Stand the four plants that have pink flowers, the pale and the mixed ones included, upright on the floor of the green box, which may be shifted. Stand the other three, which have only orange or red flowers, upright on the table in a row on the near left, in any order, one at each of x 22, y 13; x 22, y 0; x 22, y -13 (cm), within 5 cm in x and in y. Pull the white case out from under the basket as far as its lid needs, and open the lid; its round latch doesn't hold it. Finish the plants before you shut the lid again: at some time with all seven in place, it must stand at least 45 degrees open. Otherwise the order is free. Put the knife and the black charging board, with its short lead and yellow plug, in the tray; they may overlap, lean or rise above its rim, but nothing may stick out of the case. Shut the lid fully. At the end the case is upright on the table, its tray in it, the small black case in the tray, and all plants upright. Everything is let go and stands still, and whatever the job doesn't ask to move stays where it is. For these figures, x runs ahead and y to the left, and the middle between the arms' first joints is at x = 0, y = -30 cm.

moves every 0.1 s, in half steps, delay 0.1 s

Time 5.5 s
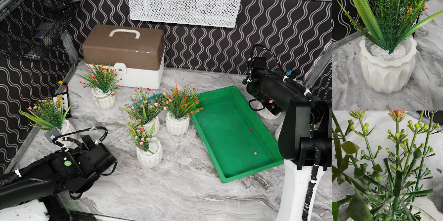C552 R603657386568568527541494409093 L417650332445540573578495562099

R493456506512502499490
R493456506512502499490
R492456508512502497490
R492456508512502497490
R497458507512502497490
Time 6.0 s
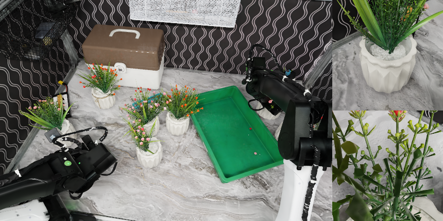C552 R602656386568568527542494409093 L417650332445540573578495562099

R501462503510502498490
R507466499508502497490
R507472499506502496490
R507482499
R505496498
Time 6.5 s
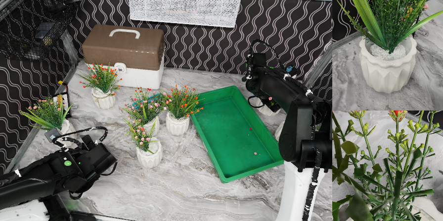C552 R601651386569566530541498409093 L417650332445540573578495562099

R504506500
R502508501
R502508501
R502508501
R502508501
R500506500
R500508500
R500508500
R500508500
R500508500
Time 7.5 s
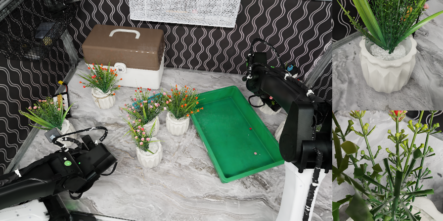C552 R602650387569565530541499409093 L417650332445540573578495562099

R501508498
R501508498
R499498502497494501490 L494502504496504498500
R498490504497490501490 L489506506493508497500
R489468510497476501490 L476516515486520496500
R482446516499464502490 L464532521477532498500
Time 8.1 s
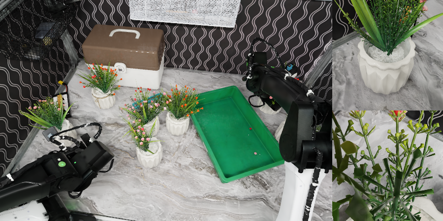C552 R602650387569565531543498410093 L415649333447542574579492561099

R465430520503452503490 L464540532469544501500
R453416527507446505490 L477538547468558503500
R436422531508442506490 L496538559470562504500
R422436533506438507490 L509532568479564502500
R404458530504436506490 L521524575493554501500
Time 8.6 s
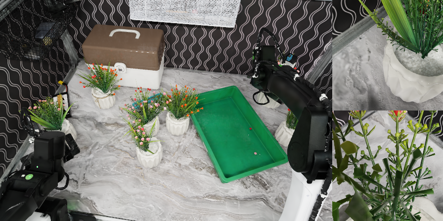C552 R597640389560565546564496423093 L401656336455557569583499555099

R390468530501434507490 L520516574502542501500
R384474530503434508490 L512504573511528500500
R387472529508434508490 L502494569517518501500
R393474525509434509490 L495488566519512502500
R395474524509434509490 L493482565521510503500
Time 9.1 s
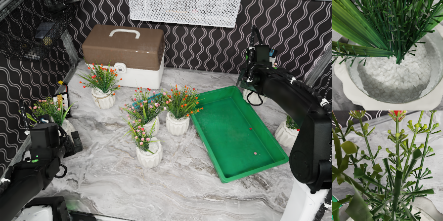C552 R581640391541568561586494449093 L402664345469566569592503540099

R399480525511434509490 L490478563522508501500
R399486525513432510490 L490474563523506502500
R402498520513432510490 L488468562523504502500
R402504520513430510490 L489468561523504503500
R406512520515434511490 L488468558523504503500
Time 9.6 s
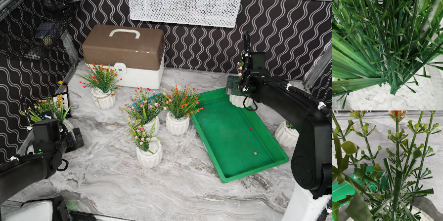C552 R569645392518571568598495480093 L401668351470566569593502538099

R410516521517440512490 L487472553521504503500
R428526520517454512490 L491474546519504502500
R443536521515466511490 L492472542518504504500
R455542522513476510490 L495470535516504503500
R460548522511482509490 L494472528516504503500
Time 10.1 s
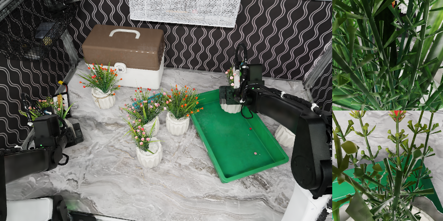C552 R561653392501570572600496502093 L399668356470564571593501538099

R463544519509484510490 L496472524514504502460
R466534518510484511490 L497474523514504502460
R466522518510484511490 L502468521514502502460
R466514518510486511490 L506460520514502502460
R469508517509486510490 L513440519514502502460
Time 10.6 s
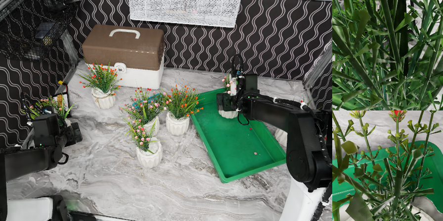C552 R561662392500569572600496504093 L399668357470564571593501537092

R468504514509486510490 L519424517514502502490
R468504512507486510490 L514420517516500503490
R469504510507486510490 L508424517514496502490
R469504510504486511490 L504440511510494502490
R468504508504486511490 L505446509510494502490
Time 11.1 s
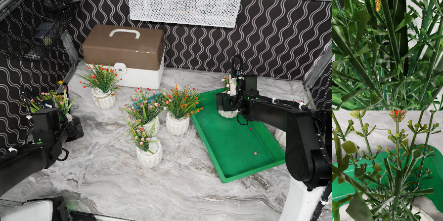C552 R560662393500568574600496504093 L403660358473563573594501534092

R471504507503488508490 L502446510513494501490
R478500506503490508490 L499444513514494502490
R483498503502494505490 L497446516516494503490
R490498502501496503514 L499444517516496503490
R497500501500500500509 L499444517517496501490
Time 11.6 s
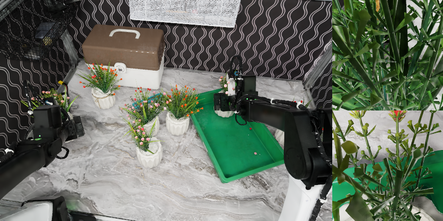C552 R557663394493566575600500509093 L405658357472565571594502535092

R500502500500500500508 L499440517519496502490
R502508495 L498444519519496502490
R504512491494502499500 L497450521519496502490
R504514491492502499500 L496456520519496502490
R504514491492502499500 L496456520519496502490
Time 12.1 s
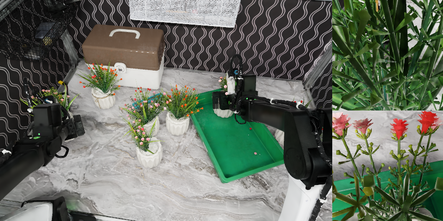C552 R556661396492564577599501510100 L405656356472565571594502535092

R504514491492502499500 L495456522519496502490
R503510493494502499500 L495456522519496502490
R504506495 L496458520519496502490
R503504499 L496464518516498503490
L498476514511498500490
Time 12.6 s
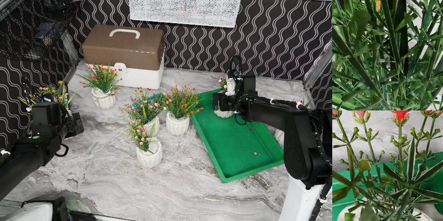C552 R556663394492566574599501510100 L405653357471562573593501536092

L499486508506500501490
L500496504
hold
L501504498
L499506497
